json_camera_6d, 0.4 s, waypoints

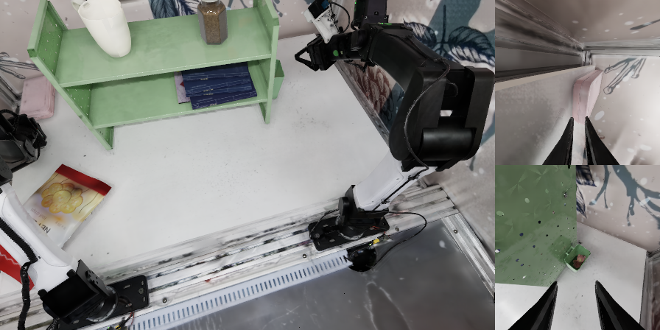R 155 -302 735, -62 -22 76, 68 -64 37, 50. L -668 -132 856, -35 -51 79, -19 -78 -59, 18. Camera 714, 0 -49 -87
{"right": {"position": [0.155, -0.302, 0.735], "rotation": [-0.400, -0.741, -0.539, 0.677, -0.636, 0.371], "gripper": 0.050}, "left": {"position": [-0.668, -0.132, 0.856], "rotation": [-0.916, 0.357, -0.182, -0.188, -0.784, -0.591], "gripper": 0.018}}

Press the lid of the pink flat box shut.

{"right": {"position": [0.155, -0.302, 0.734], "rotation": [-0.400, -0.741, -0.539, 0.677, -0.636, 0.371], "gripper": 0.050}, "left": {"position": [-0.673, -0.123, 0.869], "rotation": [-0.918, 0.345, -0.196, -0.203, -0.833, -0.514], "gripper": 0.002}}
